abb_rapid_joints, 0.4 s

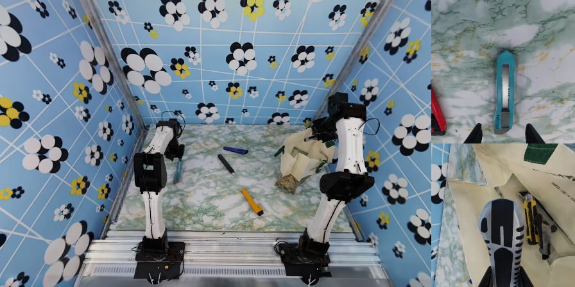R joints -11 118 142 -91 1 63, 429 -390 278, 37 -9 -92, -90 -29 -33, 21. L joints -2 125 112 -77 0 -2, 424 288 89, -1 0 -100, -1 -100 0, 39. Camera -120 71 885, 64 0 -77, 1 -100 0
T_ROB_R: MoveAbsJ [-10.8,117.9,142.0,-91.4,0.7,62.7], vmax, fine, tool0;
T_ROB_R: g_MoveTo 20.7;
T_ROB_L: MoveAbsJ [-2.0,125.3,112.2,-76.9,0.3,-1.9], vmax, fine, tool0;
T_ROB_L: g_MoveTo 39.3;

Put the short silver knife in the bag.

T_ROB_R: MoveAbsJ [-10.3,118.3,133.7,-88.6,0.7,63.3], vmax, fine, tool0;
T_ROB_R: g_MoveTo 9.4;
T_ROB_L: g_MoveTo 40.3;
